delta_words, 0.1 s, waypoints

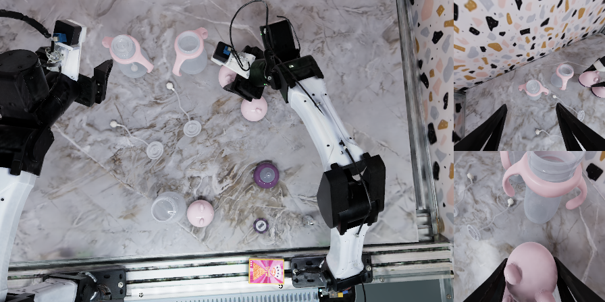R 26 859 272, -60 78 18, 33 3 94, 66. L -254 674 247, 23 60 77, 93 9 -35, 73. Camera 943, 1 99 10, 100 -1 0

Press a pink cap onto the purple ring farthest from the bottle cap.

R left 37 up 13 near 16 tipaway 2 cw 3 close 11 L left 2 down 5 near 43 tipnear 3 cw 1 open 1
